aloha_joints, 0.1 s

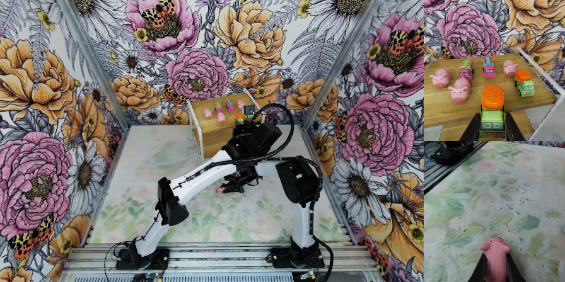R joints 24 119 66 -26 -61 -78, 280 -23 42, -27 83 -49, 95 31 0, 21. L joints -60 126 139 -42 -65 -27, 396 -78 381, 97 14 -21, 14 -99 0, 25. Camera -126 42 893, 64 -1 -77, -1 -100 1
[-1.044, 2.208, 2.429, -0.737, -1.133, -0.475, 0.28, 0.412, 2.081, 1.143, -0.450, -1.063, -1.359, 0.23]

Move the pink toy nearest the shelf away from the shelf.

[-1.044, 2.208, 2.429, -0.737, -1.133, -0.475, 0.23, 0.411, 2.078, 1.141, -0.444, -1.058, -1.348, 0.17]
